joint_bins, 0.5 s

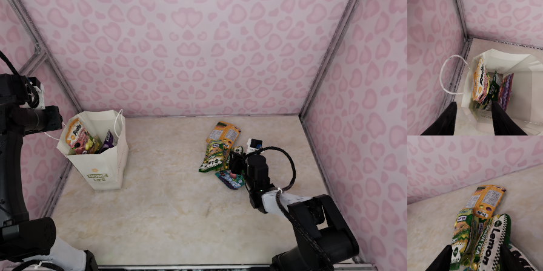R joints 16 87 31 37 2 25, 407 -195 134, 92 23 -33, 9 -92 -39, 56. L joints 14 91 119 -73 -2 2, 374 406 379, 67 21 -71, 25 -97 -5, 45. Camera -116 -66 880, 64 1 -77, -1 -100 -1

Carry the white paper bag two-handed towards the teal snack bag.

153 133 157 110 123 170 154 166 88 52 202 179 145 125
